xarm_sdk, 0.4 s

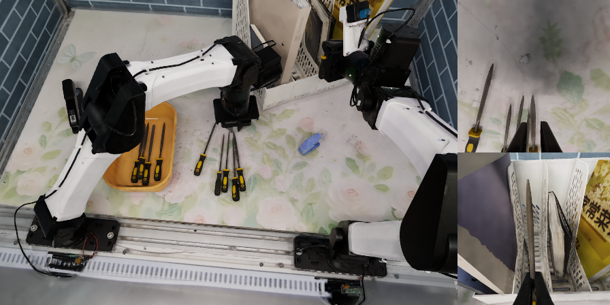R 426 -246 216, 86 38 -33, 41 -91 0, 4. L 295 -48 46, -2 0 -100, 21 -98 0, 16. Camera -96 -63 710, 43 3 -90, 9 -100 0
right.set_servo_cartesian([425.8, -246.2, 216.4, -179.7, -70.5, 23.7])
right.set_gripper_position(32)
left.set_servo_cartesian([294.6, -48.2, 46.2, -179.8, 1.1, 12.1])
left.set_gripper_position(148)

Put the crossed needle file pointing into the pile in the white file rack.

right.set_servo_cartesian([483.4, -219.2, 214.9, -175.2, -83.2, 21.0])
right.set_gripper_position(0)
left.set_servo_cartesian([297.3, -48.7, 39.6, -179.9, 3.1, 11.5])
left.set_gripper_position(152)
